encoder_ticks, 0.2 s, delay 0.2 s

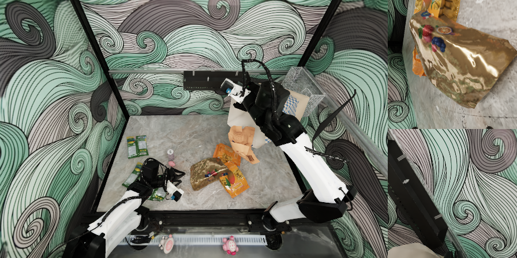R joints 36 83 109 -28 26 -60, 361 -117 548, 98 19 -3, 12 -47 87, 3. L joints -20 46 14 -6 38 104, 186 122 114, 36 -79 -49, -38 35 -85, 49. Camera -153 60 887, 65 0 -76, 0 -100 0
2461,2992,3283,1732,2342,1368,3,1820,2572,2208,1977,2478,3231,49

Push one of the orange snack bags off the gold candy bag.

2461,2992,3283,1732,2342,1368,0,1630,2560,2213,2025,2262,2987,42
